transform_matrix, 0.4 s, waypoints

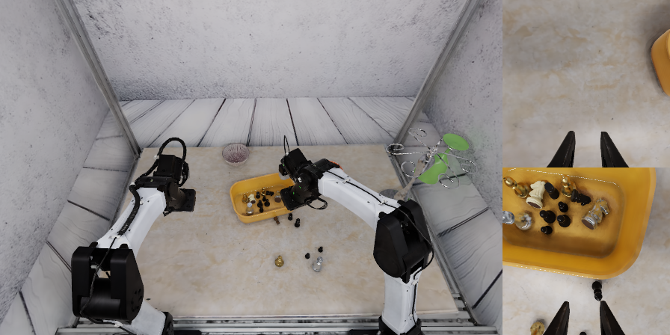R 387 -71 117, 26 14 -95, 40 -92 -3, 31. L 370 278 144, 42 -3 -91, -7 -100 0, 23. Camera -122 55 887, 66 1 -76, 0 -100 -1
right matrix: 0.879 0.398 0.263 0.387 0.372 -0.917 0.144 -0.071 0.298 -0.029 -0.954 0.117; gripper: 0.031
left matrix: 0.906 -0.071 0.417 0.370 -0.067 -0.997 -0.025 0.278 0.418 -0.005 -0.908 0.144; gripper: 0.023

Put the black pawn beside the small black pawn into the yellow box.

right matrix: 0.539 0.821 0.186 0.274 0.774 -0.570 0.274 -0.166 0.332 -0.004 -0.943 0.077; gripper: 0.042
left matrix: 0.906 -0.071 0.418 0.370 -0.066 -0.997 -0.025 0.278 0.418 -0.005 -0.908 0.144; gripper: 0.024
